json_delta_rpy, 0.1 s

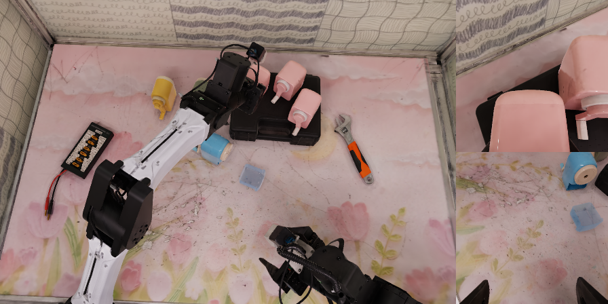R 163 -74 148, 45 62 -64, 81 -58 1, 75. L 553 -17 129, 66 -40 -64, -52 -86 1, 54. Camera 77 22 911, 35 1 -94, 5 -100 0

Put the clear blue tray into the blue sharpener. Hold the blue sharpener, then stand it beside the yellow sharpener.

{"right": {"grip": 0.81}, "left": {"position": {"x": -0.2, "y": -0.7, "z": 0.4}, "rotation": {"roll": 0.2, "pitch": 0.1, "yaw": 0.0}, "grip": 0.14}}
